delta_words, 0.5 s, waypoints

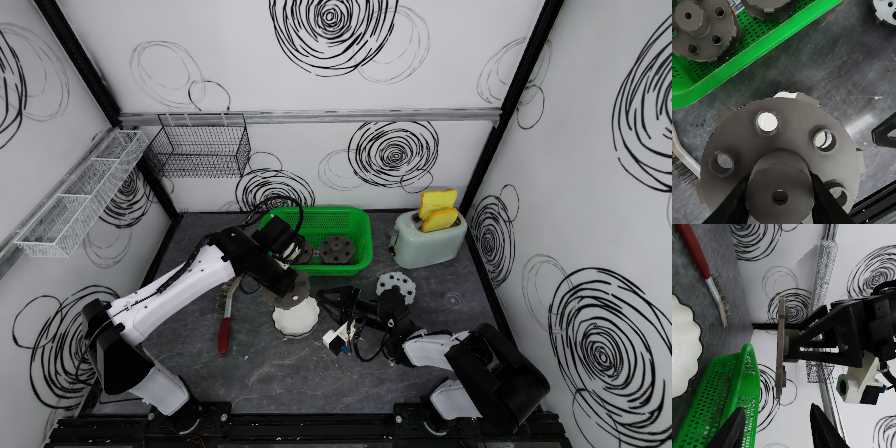R -39 698 379, -93 2 35, -1 -100 1, 48. L -140 678 411, 18 95 26, 83 -1 -55, 43. Camera 882, -1 74 67, 100 1 0

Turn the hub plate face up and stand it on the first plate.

R away 4 cw 1 close 1 L right 1 up 8 away 5 tipaway 2 ccw 1 tipright 1 close 43
